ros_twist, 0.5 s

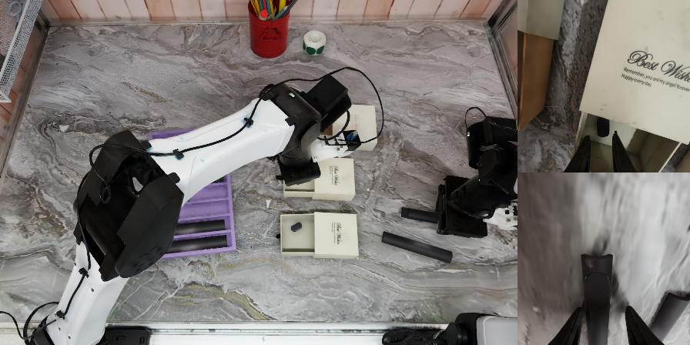R 227 -336 16, -1 1 -100, -98 18 1, 42. L 329 -60 35, 13 -13 -98, -96 -25 -10, 22. Camera 29 8 693, 40 1 -92, 0 -100 -1

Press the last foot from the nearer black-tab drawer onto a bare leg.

right_twist: {linear: {x: 0.000, y: 0.000, z: -0.009}, angular: {x: 0.00, y: 0.00, z: 0.00}}
right_gripper: {position: 0.043}
left_twist: {linear: {x: 0.004, y: -0.003, z: -0.019}, angular: {x: 0.00, y: 0.00, z: 0.00}}
left_gripper: {position: 0.021}
